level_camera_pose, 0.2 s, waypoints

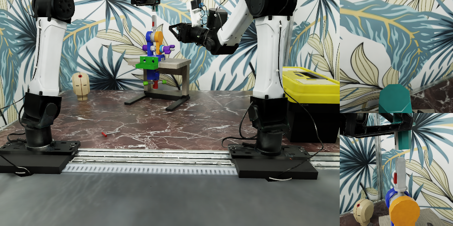R 22 32 1086, -75 -20 63, 64 1 77, 44. L -62 -67 1161, 42 22 88, 90 -1 -43, 36. Camera 354, 0 32 95, 100 0 0
R505508522425480563564501577044 L485483540542522588590499457036

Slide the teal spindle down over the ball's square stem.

L484484540542523588590500457000
